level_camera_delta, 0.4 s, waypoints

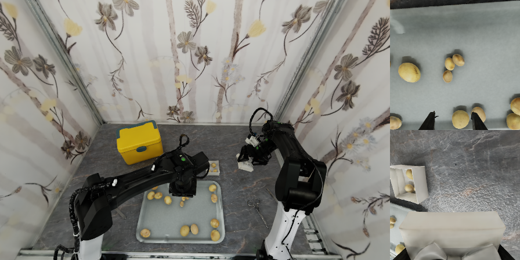R 252 687 432, -43 90 2, 90 43 -1, 72. L -40 691 275, 0 100 0, 100 0 -7, 36. Camera 803, 1 73 68, 100 -1 0

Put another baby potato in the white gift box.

R500500500500500500496 L487567493499500501501
